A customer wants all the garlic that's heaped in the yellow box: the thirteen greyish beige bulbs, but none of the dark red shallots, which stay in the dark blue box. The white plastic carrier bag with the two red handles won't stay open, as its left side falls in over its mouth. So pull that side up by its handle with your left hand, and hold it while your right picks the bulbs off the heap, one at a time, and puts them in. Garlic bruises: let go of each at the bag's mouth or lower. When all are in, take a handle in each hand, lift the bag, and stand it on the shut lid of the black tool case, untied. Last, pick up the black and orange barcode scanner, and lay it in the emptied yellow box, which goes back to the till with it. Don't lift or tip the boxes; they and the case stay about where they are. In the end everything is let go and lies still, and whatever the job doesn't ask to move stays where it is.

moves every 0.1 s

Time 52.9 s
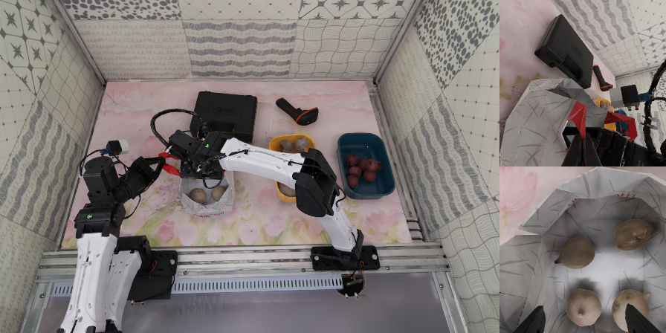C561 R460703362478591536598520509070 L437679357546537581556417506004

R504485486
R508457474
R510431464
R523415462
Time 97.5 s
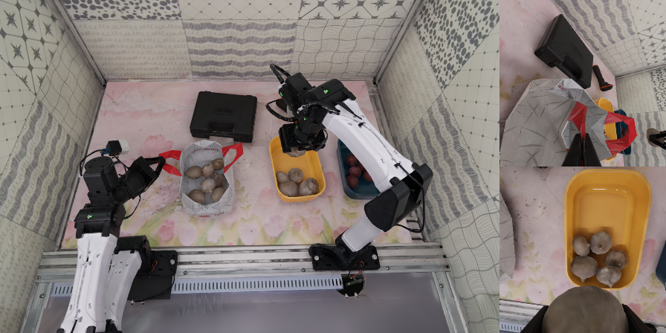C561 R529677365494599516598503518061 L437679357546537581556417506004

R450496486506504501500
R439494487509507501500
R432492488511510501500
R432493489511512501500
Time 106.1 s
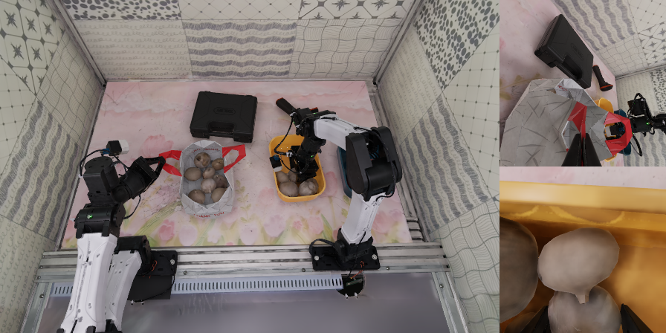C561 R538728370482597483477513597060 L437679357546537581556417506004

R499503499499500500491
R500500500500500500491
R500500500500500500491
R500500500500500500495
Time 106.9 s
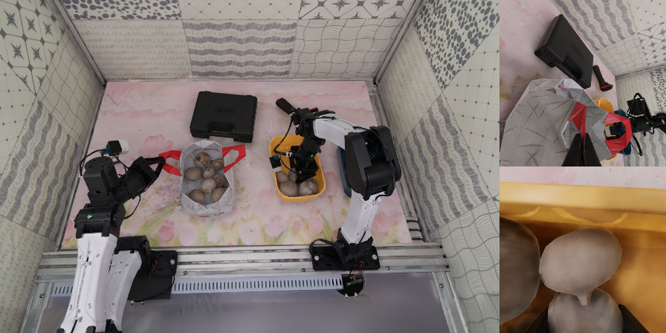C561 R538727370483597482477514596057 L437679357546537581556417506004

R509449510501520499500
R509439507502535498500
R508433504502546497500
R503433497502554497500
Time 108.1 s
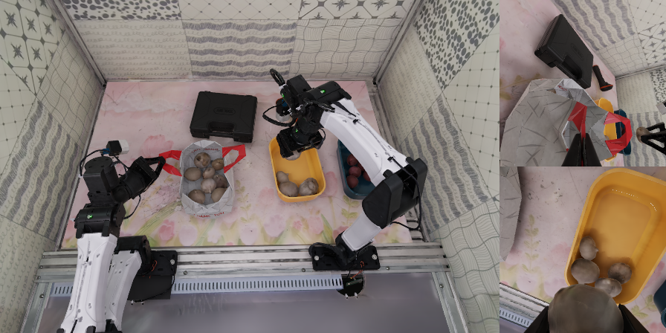C561 R528684367487599509589508544057 L437679357546537581556417506004

R511477499504533496500
R514487503504519496500
R512490505505511496500
R510489507506507497500
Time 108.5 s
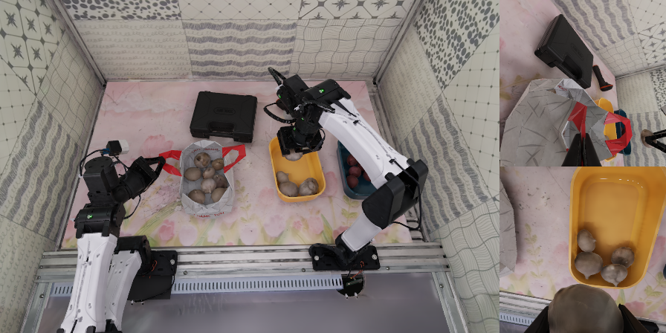C561 R529680365493599509598505520057 L437679357546537581556417506004

R508489508507504498500
R506490508506502499500
R504492505505501500500
R502493503504500500500
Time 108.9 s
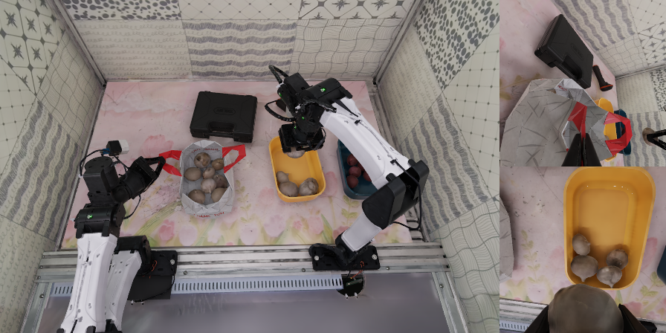C561 R530679366495599513598503518057 L437679357546537581556417506004

R501495502
R500497501
hold
hold
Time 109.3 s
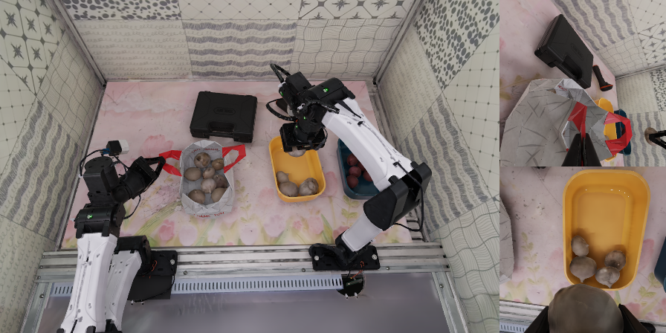C561 R531678366495599515598502517057 L437679357546537581556417506004

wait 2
R486500495502501501500
R471498491505503501500
R449496485507504502500
R435495482509506502500
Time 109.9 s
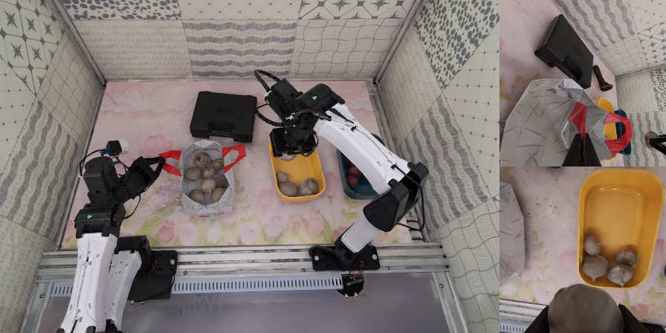C561 R521676361494598520598502519057 L437679357546537581556417506004

R428494483509509503500
R426497487509512502500
R427501488509513500500
R429501487509514500500
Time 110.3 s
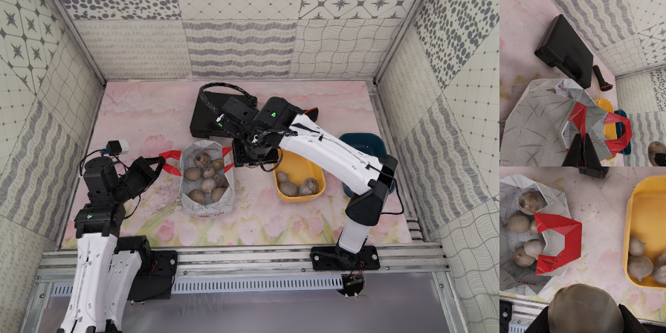C561 R495673354490595530598506516057 L437679357546537581556417506004

R432503485510513502500
R434504485512513504500
R440521490508511500500
R443537496504509497500
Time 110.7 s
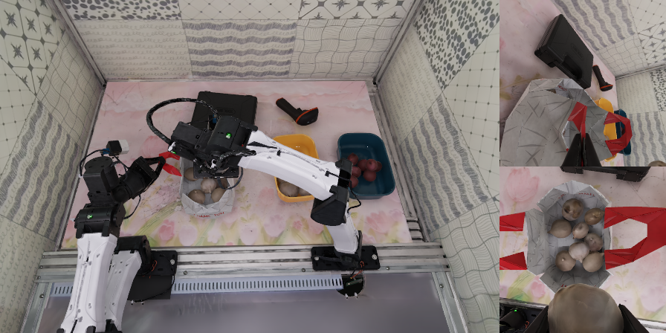C561 R472673347485591538599512510057 L437679357546537581556417506004

R461561509501507493500
R478577515500505490500
R492572517501503492500
R491559518502502497500
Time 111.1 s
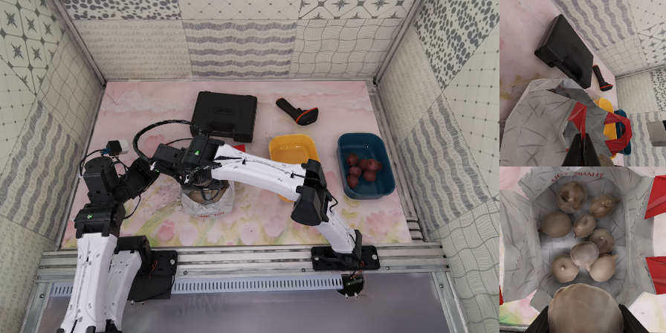C561 R466693348496593537600502507057 L437679357546537581556417506004

R489543518503502501500
R489530515503501502500
R491520510503500502500
R495517507
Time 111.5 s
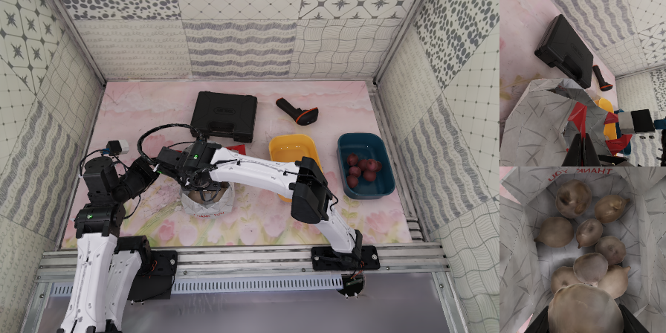C561 R464701352493592538600505505057 L437679357546537581556417506004

R498514505502499498514
R500510504502499498512
R501509503502499497507
R503509503501500497500
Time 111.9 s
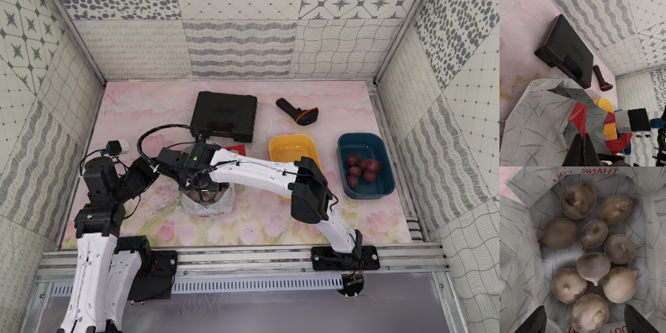C561 R462701352492592539600507505068 L437679357546537581556417506004

R504510503501500496500
R504509502501500496500
R504494498501500497500
R504478493
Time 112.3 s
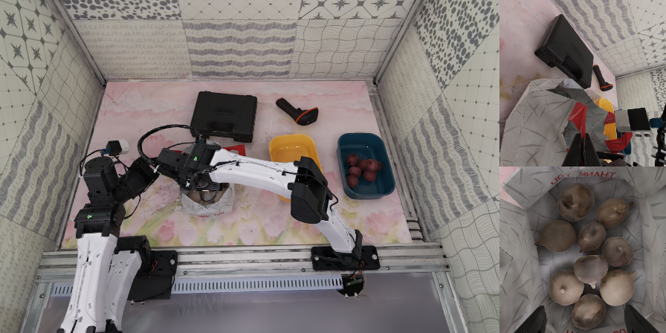C561 R463702353493591540600506505068 L437679357546537581556417506004

R505452486500500500500
R507430481501500502500
R528431479501500501500
R549442479500500498500
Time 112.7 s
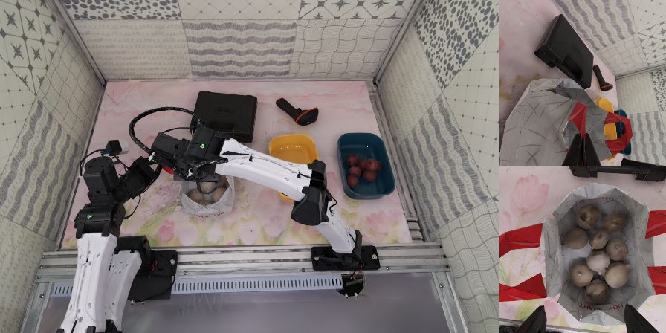C561 R464680350486589543599512506068 L437679357546537581556417506004

R576470488496500492500
R588477498494500492500
R591491505489495495500
R586501509483491498500
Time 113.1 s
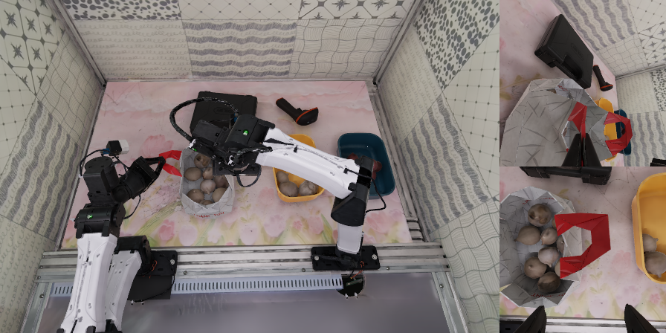C561 R493675352497593538600502504068 L437679357546537581556417506004

R576517505479486500500
R565526502477482503500
R558535500476479505500
R553538501477478506500
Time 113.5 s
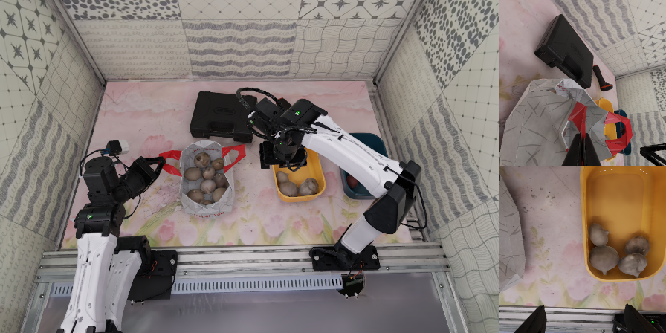C561 R519683356500598519600498509068 L437679357546537581556417506004

R551539502477477508500
R549538503478477509500
R540531501479477509500
R530526500479477509500
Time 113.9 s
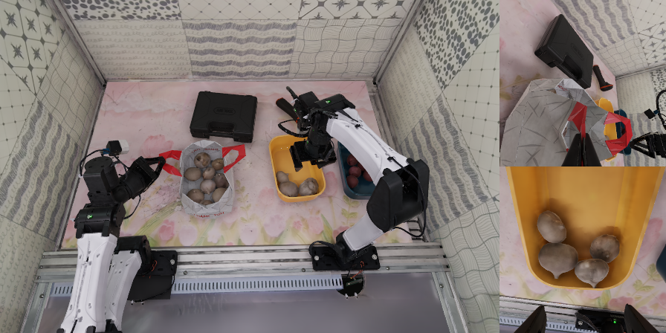C561 R542696361499600496598502519068 L437679357546537581556417506004

R515520497478477508500
R509514492476478507500
R500503491482484507500
R495495492489490507500
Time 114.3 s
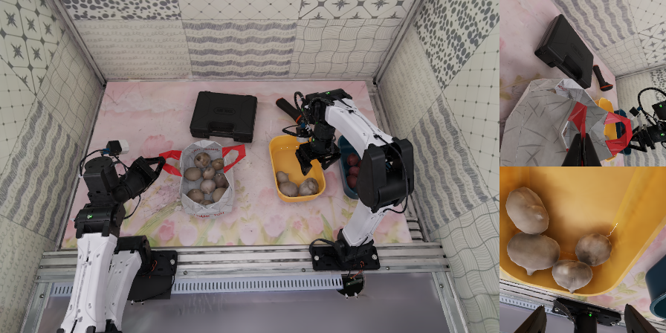C561 R548704362501597476592509537068 L437679357546537581556417506004

R492491490494495506500
R492491490495499506500
R491492492495500505500
R491492493495501505500
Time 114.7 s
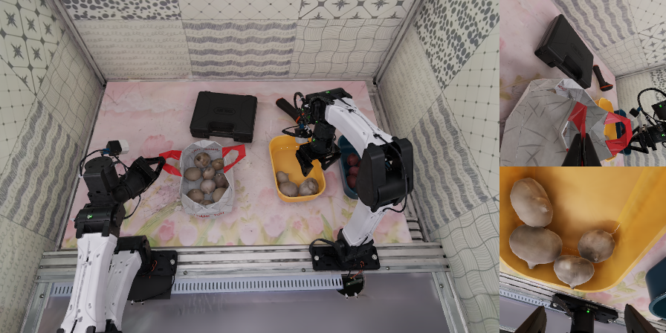C561 R548703361500596473590512541068 L437679357546537581556417506004

R493494494496501504500
R495497495497501503500
R497500496
R498501498
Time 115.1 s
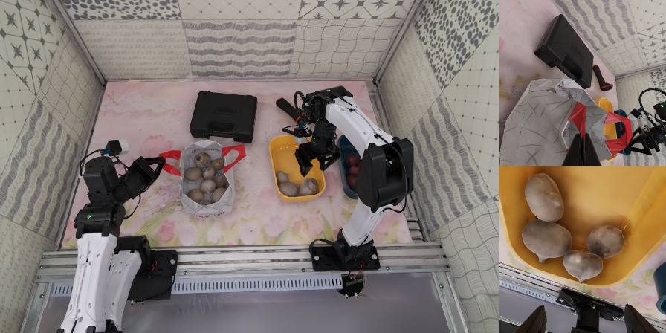C561 R547701360496596471590516540068 L437679357546537581556417506004

hold
hold
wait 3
R500519494500499500500
R499537488499499500500
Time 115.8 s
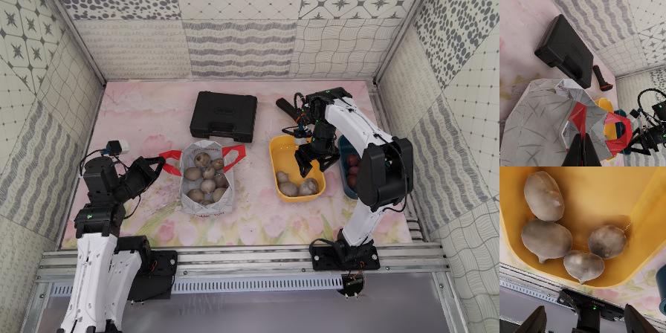C561 R547704358496595468590517539068 L437679357546537581556417506004

R498545486
R495540492502498501500
R492528501505498503500
R493522503505498503500
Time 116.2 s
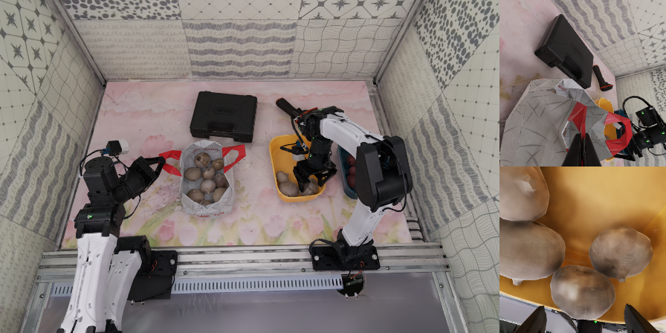C561 R547716353498593464590517540068 L437679357546537581556417506004

R494515503504498502500
R495512501503498502500
R496508501502499501500
R497506500
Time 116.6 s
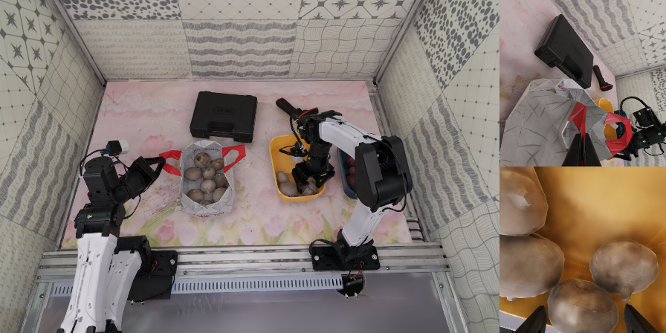C561 R547719353497594466590517541068 L437679357546537581556417506004

R497505500
R497504499
R497504499501499501495
R498503499500499501495
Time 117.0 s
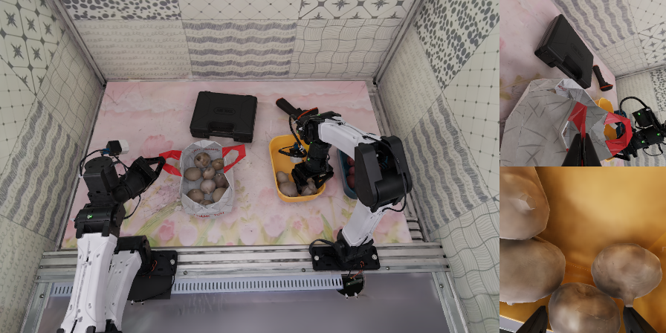C561 R546720353497594467589518542065 L437679357546537581556417506004

R499502500501500501491
R499500500501500500491
R500500500500500500491
R500499500500500500491
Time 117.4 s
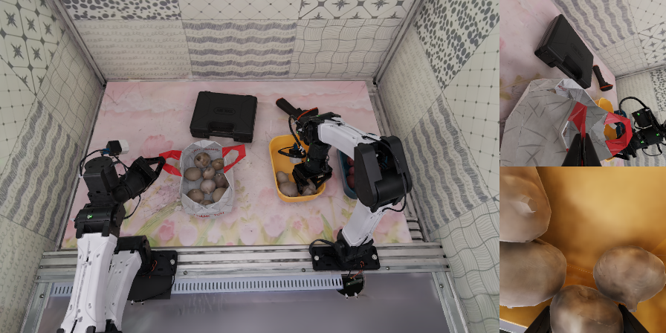C561 R546720353496594467589518542056 L437679357546537581556417506004

R501499500500500500495
R501499500500500500495
R501489504500500500495
R502478507500500500506
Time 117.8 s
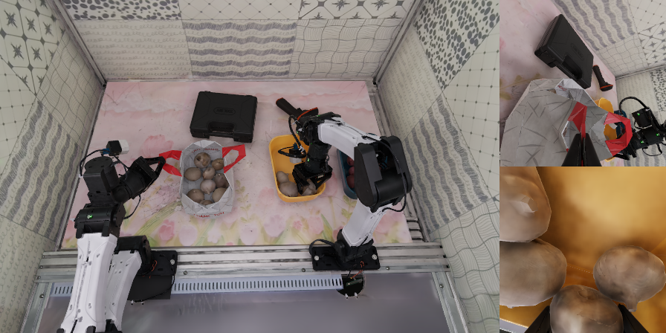C561 R546720353496594467589518542056 L437679357546537581556417506004

R502456515507504500500
R502438521513508499500
R496427520518512498500
R491421518521515498500
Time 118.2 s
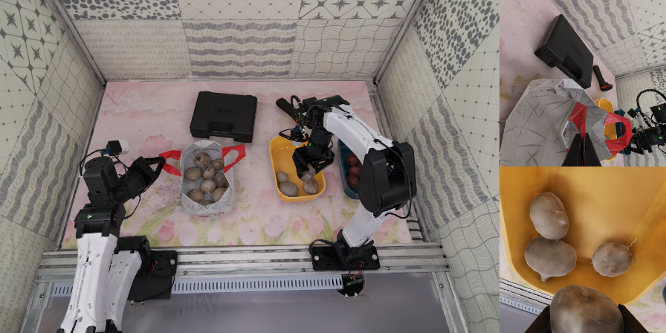C561 R543703362492598482591514538056 L437679357546537581556417506004

R480426512520517497500
R470433508519518497500
R471446506519519496500
R478455507521521497500
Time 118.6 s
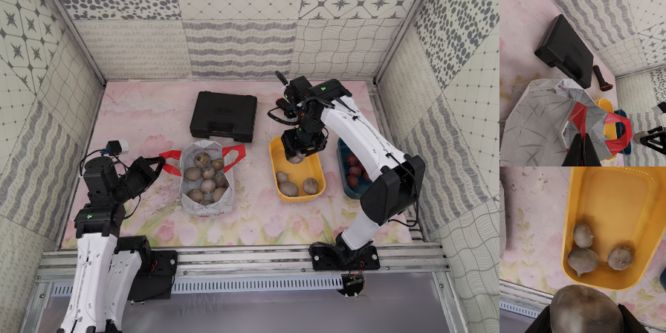C561 R532685365490600500594509532056 L437679357546537581556417506004

R493471506516518497500
R502480507512514498500
R507486509509510499500
R506487509508506499500
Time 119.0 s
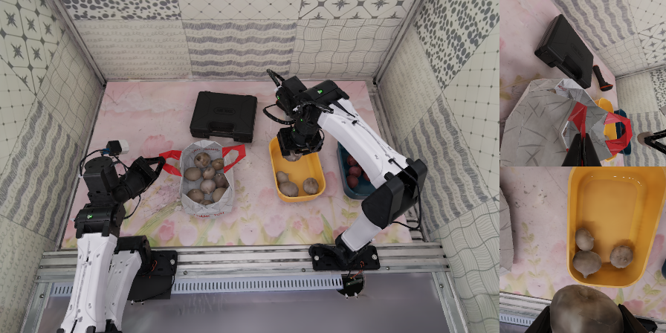C561 R529681364494599509598504520056 L437679357546537581556417506004

R505487508507504500500
R504487508507503500500
R503489506506502501500
R503492504505501501500
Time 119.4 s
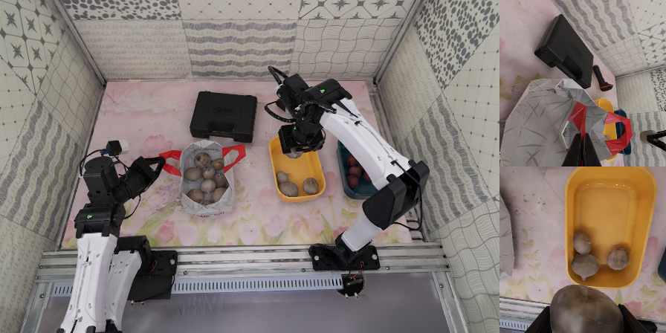C561 R530679365495599513598503518056 L437679357546537581556417506004

R501496503
R500499503
R499502502
R499502502
R498502501
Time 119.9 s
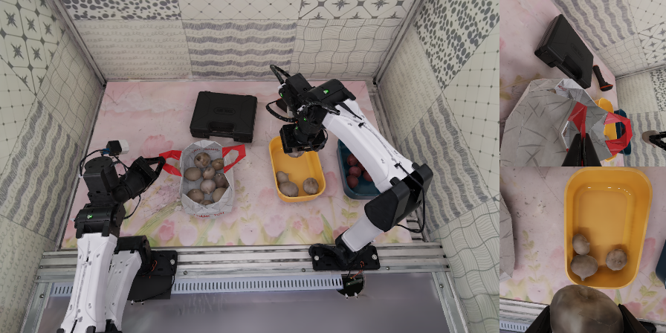C561 R530678365494599515598503518056 L437679357546537581556417506004

R499502501
R499502501
R499502500
R499502500
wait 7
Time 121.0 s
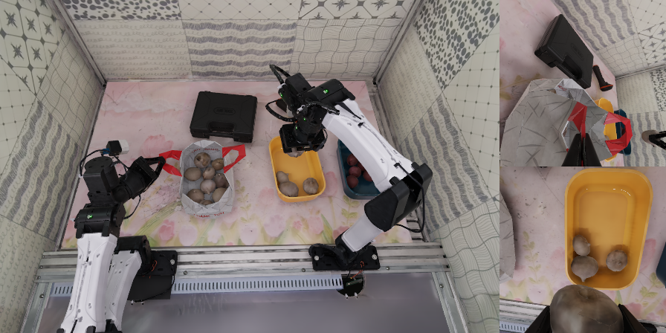C561 R530678366494599515598503518056 L437679357546537581556417506004

hold
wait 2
R486499495503502498500
R472497491506504497500
R449495485508505496500
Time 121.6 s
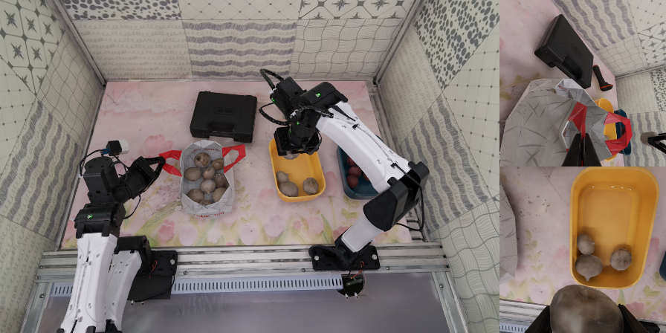C561 R524678363496598517598501519056 L437679357546537581556417506004

R434491483511508497500
R427488484513511498500
R429488483514514498500
R432488484517516503500
